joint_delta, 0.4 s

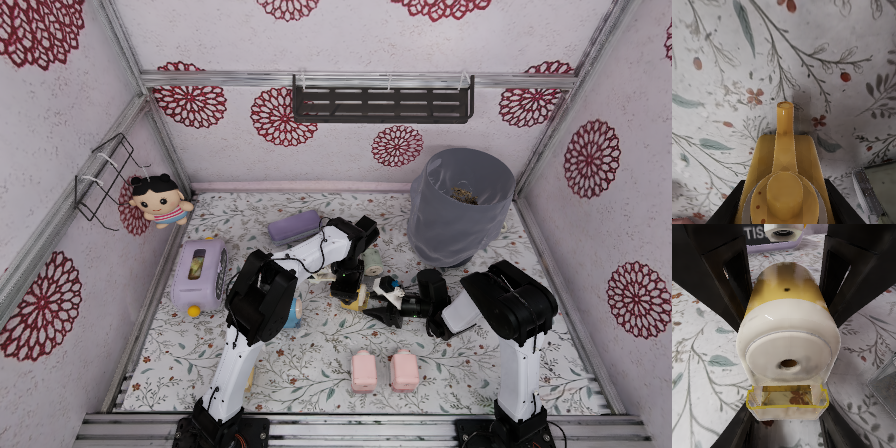R joints 24 119 35 52 -47 -22, 312 -31 18, 24 90 -36, 97 -26 -2, 47. L joints -39 127 104 -66 5 -115, 328 26 50, -4 -8 -100, 97 -25 -1, 48. Camera -131 59 879, 65 0 -76, 0 -100 0

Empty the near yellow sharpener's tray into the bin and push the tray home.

R520515529496517512496 L500511495513497497489
